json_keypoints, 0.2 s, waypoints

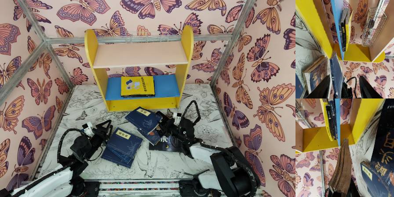R 307 -107 155, 66 73 -18, -18 -8 -98, 10. L 269 151 189, 88 -46 -8, 7 -4 100, 50. Camera -130 -55 882, 64 0 -77, -1 -100 -1
{"right": {"points": [227.8, -194.7, 176.2, 309.5, -105.8, 169.5, 304.1, -108.1, 140.0]}, "left": {"points": [162.6, 206.0, 198.8, 271.1, 149.1, 223.4, 266.0, 152.0, 154.1]}}

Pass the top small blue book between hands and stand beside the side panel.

{"right": {"points": [233.6, -194.0, 194.8, 313.4, -104.0, 198.2, 312.4, -104.5, 178.2]}, "left": {"points": [159.7, 182.4, 205.4, 263.1, 120.7, 238.4, 262.0, 120.4, 169.7]}}
